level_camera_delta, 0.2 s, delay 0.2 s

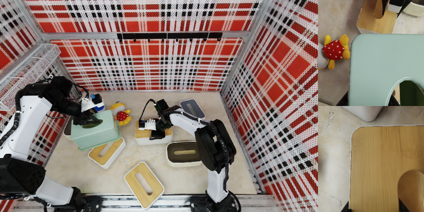R -49 707 375, -55 83 -5, -6 2 100, 46. L -290 527 367, 53 83 18, 32 0 -95, 37. Camera 795, 0 77 64, 100 1 0

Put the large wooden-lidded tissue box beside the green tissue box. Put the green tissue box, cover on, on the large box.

R489503502503497507454 L500500500500500500463
